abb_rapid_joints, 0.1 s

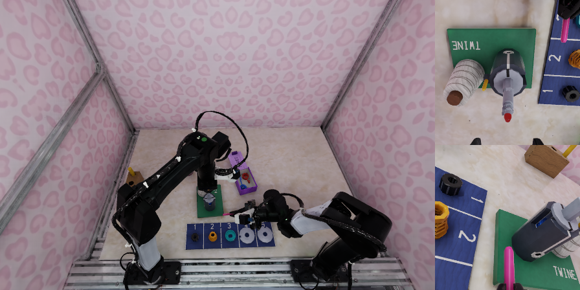R joints 42 92 19 48 -35 -49, 191 2 82, 15 92 -36, 86 6 50, 6. L joints -39 102 101 -88 0 47, 253 99 200, 0 -1 -100, -100 -7 0, 38. Camera -115 61 884, 64 0 -77, -1 -100 -1
T_ROB_R: MoveAbsJ [41.9,92.3,18.8,47.6,-35.4,-48.7], vmax, fine, tool0;
T_ROB_R: g_MoveTo 6.4;
T_ROB_L: MoveAbsJ [-38.9,101.9,100.7,-87.7,0.2,47.1], vmax, fine, tool0;
T_ROB_L: g_MoveTo 37.8;

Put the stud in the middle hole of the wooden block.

T_ROB_R: g_MoveTo 0.2;
T_ROB_L: MoveAbsJ [-38.7,102.1,96.0,-83.0,-0.2,46.9], vmax, fine, tool0;
T_ROB_L: g_MoveTo 38.6;
